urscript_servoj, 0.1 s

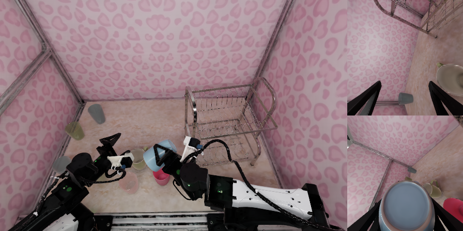R joints 76 52 41 2 40 68, 183 -31 306, 81 58 -13, 18 -44 -88, 78. L joints -33 36 23 5 -3 68, 255 144 238, 85 -51 -15, -31 -25 -92, 94. Camera -132 -77 875, 64 1 -76, -1 -100 -2
servoj([1.3305, 0.8996, 0.7177, 0.0262, 0.6968, 1.1856]) # right
rq_move(42) # right
servoj([-0.5781, 0.6266, 0.3973, 0.0919, -0.0436, 1.1947]) # left
rq_move(1) # left

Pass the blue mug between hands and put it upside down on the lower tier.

servoj([1.3648, 0.7338, 0.6765, -0.1936, 0.7130, 1.0298]) # right
rq_move(152) # right
servoj([-0.6118, 0.7013, 0.4628, -0.0872, -0.1331, 0.9490]) # left
rq_move(0) # left
